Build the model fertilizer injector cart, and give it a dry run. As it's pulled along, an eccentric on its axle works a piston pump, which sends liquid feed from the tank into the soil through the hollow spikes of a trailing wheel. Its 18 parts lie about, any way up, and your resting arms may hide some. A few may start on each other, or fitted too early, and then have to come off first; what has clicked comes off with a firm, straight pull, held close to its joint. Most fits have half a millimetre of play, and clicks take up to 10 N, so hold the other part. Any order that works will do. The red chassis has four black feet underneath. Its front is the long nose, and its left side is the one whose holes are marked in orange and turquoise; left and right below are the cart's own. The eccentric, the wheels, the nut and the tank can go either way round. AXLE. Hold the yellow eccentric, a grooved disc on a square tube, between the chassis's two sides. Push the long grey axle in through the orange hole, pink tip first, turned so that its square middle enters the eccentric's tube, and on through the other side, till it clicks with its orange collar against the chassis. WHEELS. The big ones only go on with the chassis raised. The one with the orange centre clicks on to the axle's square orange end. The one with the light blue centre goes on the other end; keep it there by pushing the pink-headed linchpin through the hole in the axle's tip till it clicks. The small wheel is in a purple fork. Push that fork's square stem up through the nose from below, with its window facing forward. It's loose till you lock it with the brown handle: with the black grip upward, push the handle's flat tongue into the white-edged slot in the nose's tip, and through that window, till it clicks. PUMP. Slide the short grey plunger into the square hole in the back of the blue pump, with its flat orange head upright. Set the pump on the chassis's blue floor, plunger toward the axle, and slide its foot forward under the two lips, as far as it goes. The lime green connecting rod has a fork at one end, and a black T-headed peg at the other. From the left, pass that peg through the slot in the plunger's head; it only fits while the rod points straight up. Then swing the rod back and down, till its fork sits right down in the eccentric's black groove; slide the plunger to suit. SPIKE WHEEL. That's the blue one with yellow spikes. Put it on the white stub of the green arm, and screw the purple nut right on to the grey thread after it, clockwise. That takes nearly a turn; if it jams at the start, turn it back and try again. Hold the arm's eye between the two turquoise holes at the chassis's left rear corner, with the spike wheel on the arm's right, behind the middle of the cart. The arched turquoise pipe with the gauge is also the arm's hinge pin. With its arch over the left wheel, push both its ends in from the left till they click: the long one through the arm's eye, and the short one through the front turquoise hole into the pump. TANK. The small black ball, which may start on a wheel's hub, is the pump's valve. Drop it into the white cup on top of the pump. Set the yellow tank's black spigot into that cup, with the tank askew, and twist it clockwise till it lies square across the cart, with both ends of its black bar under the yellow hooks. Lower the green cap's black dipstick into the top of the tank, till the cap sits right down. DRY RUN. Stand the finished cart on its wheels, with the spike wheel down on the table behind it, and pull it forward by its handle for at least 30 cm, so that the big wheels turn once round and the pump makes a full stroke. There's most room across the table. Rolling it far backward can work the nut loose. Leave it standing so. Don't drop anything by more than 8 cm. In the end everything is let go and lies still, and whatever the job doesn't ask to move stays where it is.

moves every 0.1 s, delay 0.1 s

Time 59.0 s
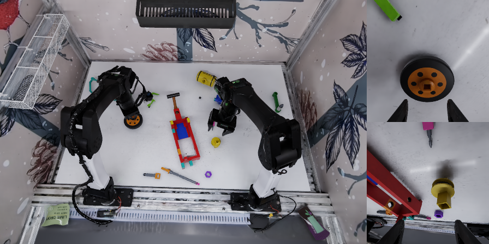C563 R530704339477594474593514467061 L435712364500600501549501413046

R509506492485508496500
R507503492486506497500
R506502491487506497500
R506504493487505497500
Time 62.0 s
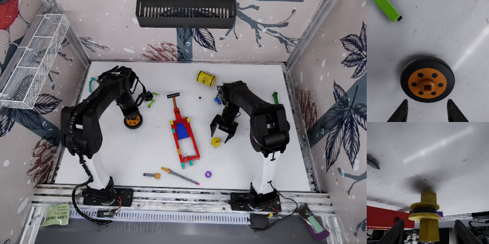C563 R534717335477585453587497451061 L435712364500600501548501412046

R493509499504499502500
R494507500504500501500
R494508498504500501500
R495507497503500501500
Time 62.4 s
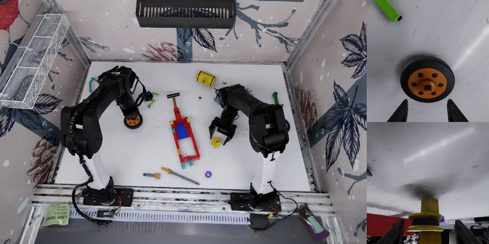C563 R533720334476585454587498451061 L435712364500600501548501412046

R495506498503500501500
R495505499504500501500
R495504499503500501500
R496502499503500501500
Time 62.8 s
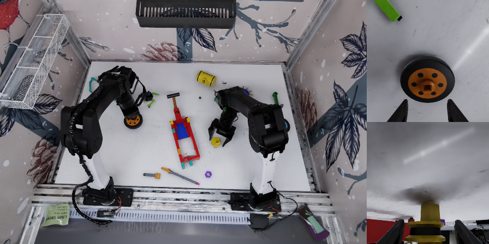C563 R532722333476585454587498451061 L435712364500600501548501412046

R496500500503500501500
R497500500503499501500
R497500500503499501500
R497500500503499501500
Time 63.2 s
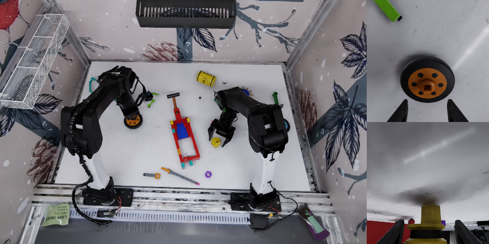C563 R532722333476586454587498451061 L435712364500600501548501412046

R498499500
R498498501
R499497502
R500498501
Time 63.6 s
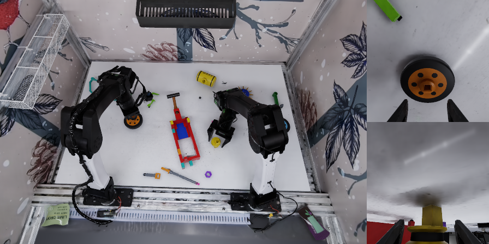C563 R531722333476586456588500452061 L435712364500600501548501412046

hold
hold
hold
hold
R500500500500500500460
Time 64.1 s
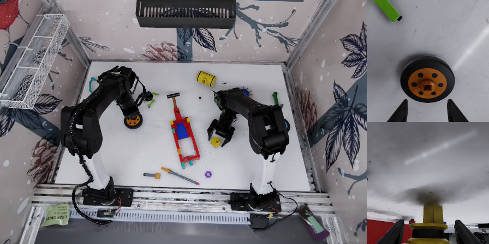C563 R531722333476587456588500452061 L435712364500600501548501412046

R500500500500500500460
R500500500500500500460
R500500500500500500460
R500500500500500500460
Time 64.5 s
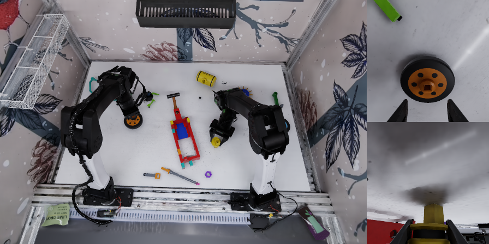C563 R531722333476587456588500452041 L435712364500600501548501412046

R500500500500500500460
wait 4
R500494500
R500488500
R502481503504499499490
R505475507508498498490
R508477513515497496490
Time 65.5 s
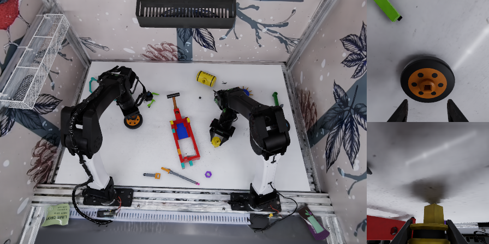C563 R531719334476588459588502452041 L435712364500600501548501412046

R511483518520495494490
R513491521523494492490
R514497523525494491490
R514500526526494491490
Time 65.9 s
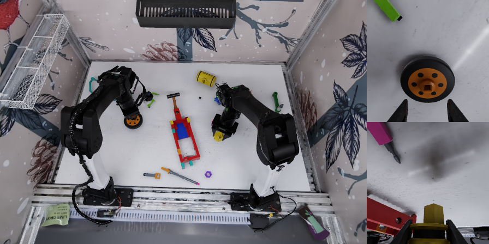C563 R534713337482596477590507457041 L435712364500600501548501412046

R513500530528494492490
R513499533529493492490
R513499535530493492490
R511499535529493492490
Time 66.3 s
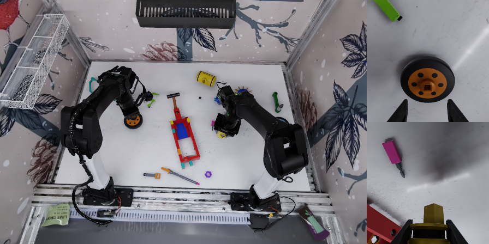C563 R538713342489599499593509463041 L435712364500600501548501412046

R510499535529493493490
R509499535527494493490
R508498534526494494490
R507497533524495494490
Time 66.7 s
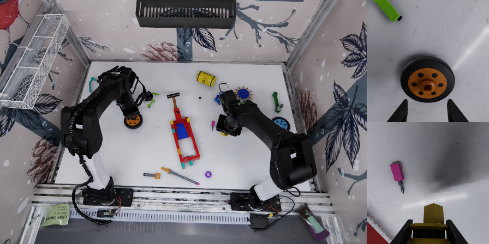C563 R542714346496598519595510471041 L435712364500600501548501412046

R505496532524495495490
R504495531522496495490
R504495530521496496490
R503494529520496496490
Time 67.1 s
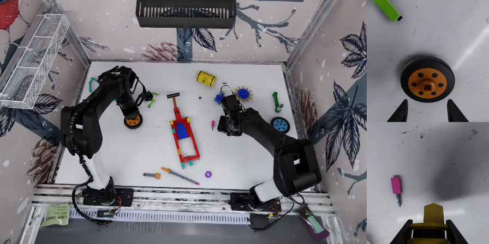C563 R544716350499594533597510476041 L435712364500600501548501412046

R504494528519497496490
R504492527519497496490
R503492527518498497490
R503492525517498497490
